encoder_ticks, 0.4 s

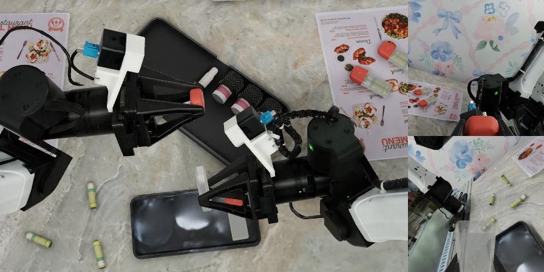R joints 30 99 24 55 -66 24, 196 -14 124, -13 98 -13, 74 1 -67, 25. L joints -26 90 38 62 59 -23, 273 7 265, 6 -99 9, -96 -4 27, 28. Camera 3 -4 850, 36 0 -93, 0 -100 0
2394,3172,2320,2678,1293,2326,25,1749,3073,2483,2748,2723,1786,28

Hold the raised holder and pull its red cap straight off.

2393,3167,2321,2682,1299,2323,0,1749,3074,2483,2748,2723,1783,0
